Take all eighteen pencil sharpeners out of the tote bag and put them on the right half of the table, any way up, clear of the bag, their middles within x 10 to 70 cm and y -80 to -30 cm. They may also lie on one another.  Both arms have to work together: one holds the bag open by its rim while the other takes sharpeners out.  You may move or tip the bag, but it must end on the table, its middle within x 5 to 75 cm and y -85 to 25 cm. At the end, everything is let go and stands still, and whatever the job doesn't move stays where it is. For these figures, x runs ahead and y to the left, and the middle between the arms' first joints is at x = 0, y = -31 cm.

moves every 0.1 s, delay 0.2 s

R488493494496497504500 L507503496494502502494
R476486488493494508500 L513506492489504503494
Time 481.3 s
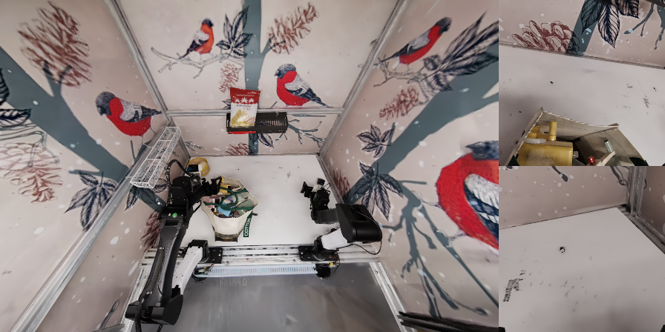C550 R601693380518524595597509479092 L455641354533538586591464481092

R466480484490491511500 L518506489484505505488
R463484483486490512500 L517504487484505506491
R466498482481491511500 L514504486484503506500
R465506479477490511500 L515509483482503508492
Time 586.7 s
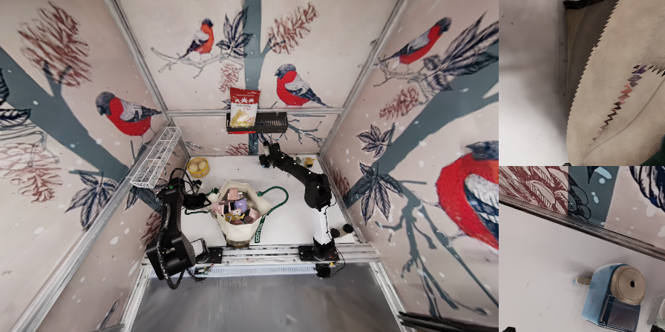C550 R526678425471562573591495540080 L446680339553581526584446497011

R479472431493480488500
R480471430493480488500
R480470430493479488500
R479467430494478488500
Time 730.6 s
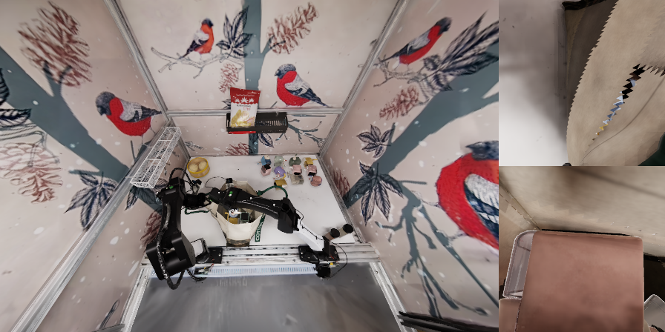C550 R475691356499579561599494510079 L445680340553581527584446497011

R511418495511501510490
R508420496512501511490 L498501500
R507426498513501511490 L498501500
R511406500515500514490 L498501500
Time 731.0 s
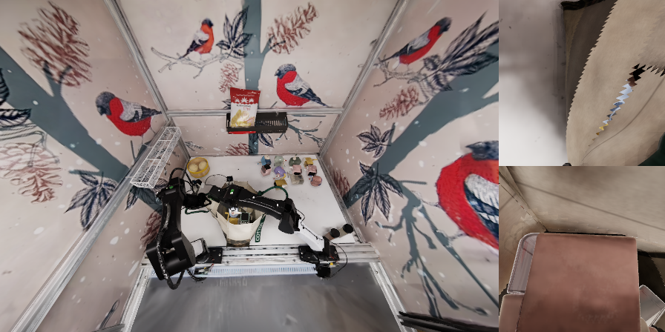C550 R476685354497581559599496510079 L446680340553580527584446496011

R511406500515500514490 L498501500
R510410500515501513490 L498501500
R510421501515502512490
R517410506516499512490
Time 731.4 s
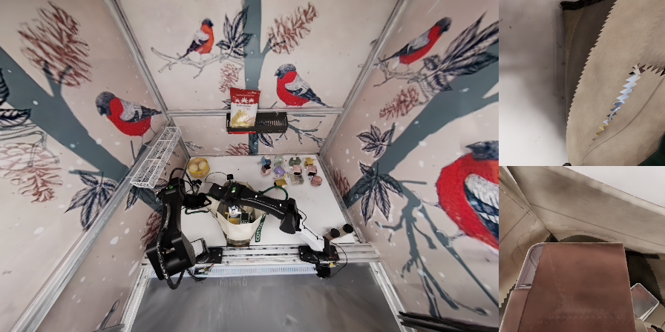C550 R477679353494581559599499512078 L446680340553580527584446496011

R516418504515499511490
R515422502514499511490
R519408505515497513490
R517416502514498512490
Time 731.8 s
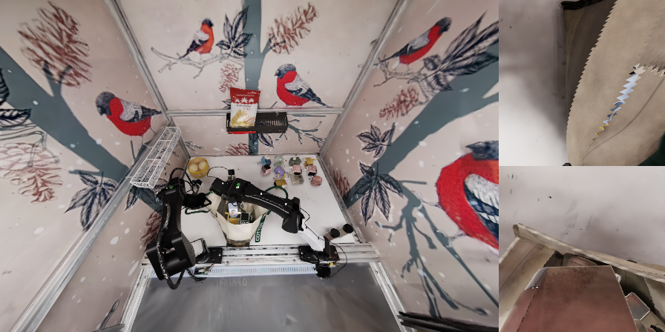C550 R478671356490579561599502513078 L446680340553580527584446495011

R515420500514499512490
R513422499515500513490
R513424498515501513490
R513424498515502513490
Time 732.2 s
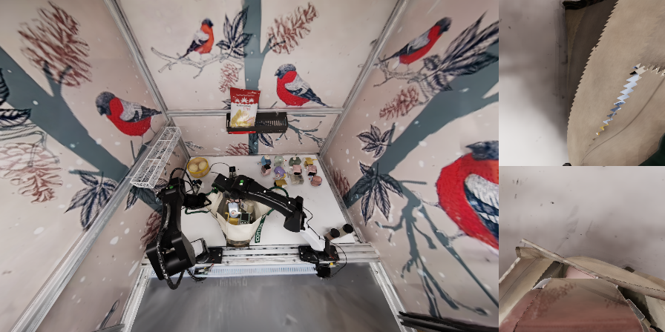C550 R479669357488579560599503516077 L446680340553580527584446495011

R512425498515502513490
R512428500514503513490
R527418514515501512490
R526425515514501511490 L499501500497497499500
